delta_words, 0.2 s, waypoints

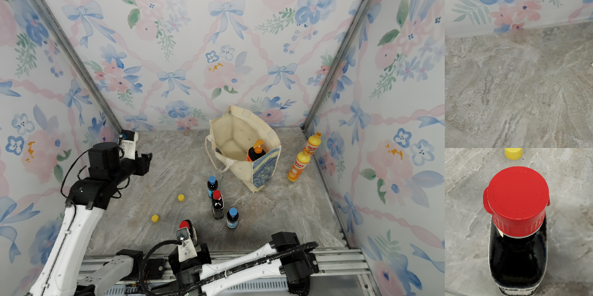R -118 727 131, -22 67 71, 95 -1 31, 74. L -297 576 408, 14 52 84, 99 0 -16, 56. Camera 918, -1 80 61, 100 1 0

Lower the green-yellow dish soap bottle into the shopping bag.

R tipaway 0 close 1 L up 1 away 1 tipaway 0 close 1
